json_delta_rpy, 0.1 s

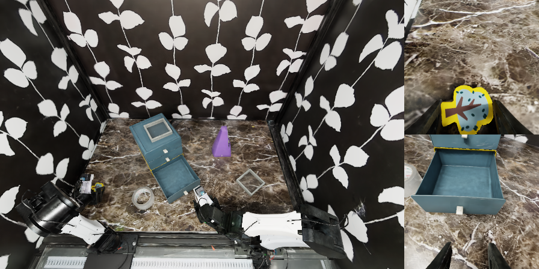R 161 -54 100, 69 48 -54, 57 -82 1, 44. L 242 468 13, 79 -2 -62, -3 -100 0, 62. Camera -124 -57 904, 64 -1 -77, 1 -100 2

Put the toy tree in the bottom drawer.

{"left": {"position": {"x": 0.8, "y": 0.0, "z": 2.7}, "rotation": {"roll": -0.5, "pitch": 0.3, "yaw": 0.2}, "grip": 0.23}}
